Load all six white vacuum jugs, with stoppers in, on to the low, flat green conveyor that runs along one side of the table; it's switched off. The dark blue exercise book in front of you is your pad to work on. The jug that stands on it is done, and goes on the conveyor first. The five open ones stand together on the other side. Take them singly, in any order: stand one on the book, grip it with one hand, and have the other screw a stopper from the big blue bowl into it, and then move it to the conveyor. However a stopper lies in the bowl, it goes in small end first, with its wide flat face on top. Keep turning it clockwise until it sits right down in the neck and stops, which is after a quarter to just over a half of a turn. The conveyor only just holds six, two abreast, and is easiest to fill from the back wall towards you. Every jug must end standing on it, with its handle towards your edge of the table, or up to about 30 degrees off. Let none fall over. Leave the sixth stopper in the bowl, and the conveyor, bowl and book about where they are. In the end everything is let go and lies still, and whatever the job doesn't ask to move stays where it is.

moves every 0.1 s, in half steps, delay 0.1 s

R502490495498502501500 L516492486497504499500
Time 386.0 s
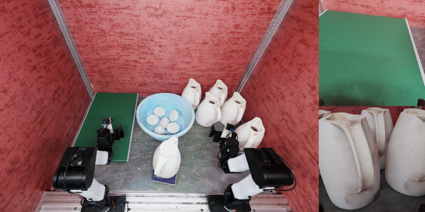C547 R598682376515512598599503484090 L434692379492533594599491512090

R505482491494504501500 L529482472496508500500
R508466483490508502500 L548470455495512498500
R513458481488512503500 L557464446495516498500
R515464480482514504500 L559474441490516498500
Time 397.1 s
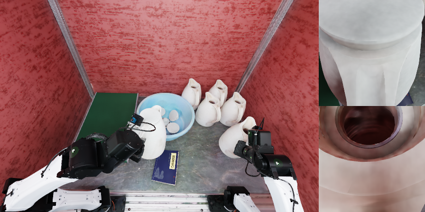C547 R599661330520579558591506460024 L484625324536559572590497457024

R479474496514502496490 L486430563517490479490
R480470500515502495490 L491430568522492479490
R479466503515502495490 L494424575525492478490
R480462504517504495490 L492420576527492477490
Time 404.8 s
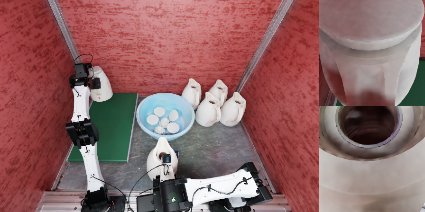C547 R508664298493579561600503507024 L402654434490563577599499515024

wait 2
R499510503 L497504503503502501490
R499518507496500500490 L495510504504504500490
R499536513493500499490 L492522508509506500490
R503554521492500497490 L489530514512510501490
R503560523489500496490 L487536521516514502490
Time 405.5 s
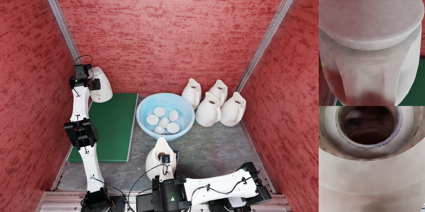C547 R508668300494580560600502507024 L401657433491563577599499513024

R502554519491498500490 L486534528521516502490
R497542512491498504490 L491534530522518501490
R497538508494498505490 L494530531523518503490
R498528505494498507490 L498528529523518503490
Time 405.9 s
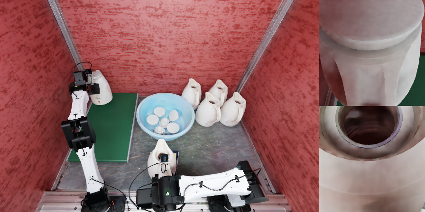C547 R508677303497581558600499507024 L398666435495560580600498508024

R500522504496498506490 L500526529523518503490
R501514502496498506490 L502526525521514502490
R503508501496500506490 L503526521518512501490
R505504502496500506490 L504526518513510501490
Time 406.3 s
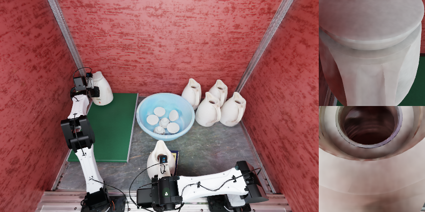C547 R507680303496581558600500508024 L397671437498554584600499503024

R507502501 L505526515511508500490
R512504484487500499540 L503522512508506499490
R517510464478500495540 L504526509505506498490
R515492456481502496537 L505528506504506498490
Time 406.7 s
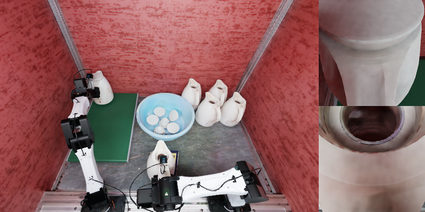C547 R507680303496581558600500508062 L397671438499551586600500501024

R515476450483502497506 L504528505
R513466455488502499500 L506558493491504495540
R518468461492502497500 L507584482481502491540
R521476473494504496500 L509606472473502488535
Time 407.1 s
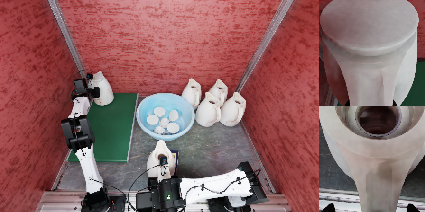C547 R506673298493582557600503508067 L397668440499547588600502501061

R521476478498504495500 L511634451460500485507
R519488485498504495500 L511642451458500484500
R515484485498502496500 L513646440455500483500
R515490480 L511610436463500486500
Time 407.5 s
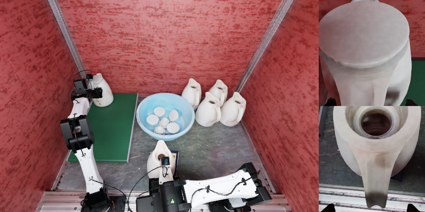C547 R507667296492581558600505508067 L397672437499550586600500501067

R514488472498500496500 L510582430468502488500
R514504468504498500500 L509544437481502491500
R514522468510498502500 L507518447490504491500
R515530474511498504500 L507526457490504493500
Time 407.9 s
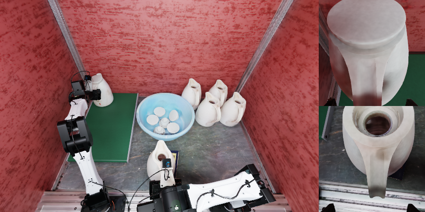C547 R507664292488578562599507511067 L397665431498549587600501501067

R513538475516496512500 L509532465490504493500
R510540474521494522500 L508544468489504494500
R507544475523492527500 L513566466483504490500
R500544480520492530500 L516578462477504488500
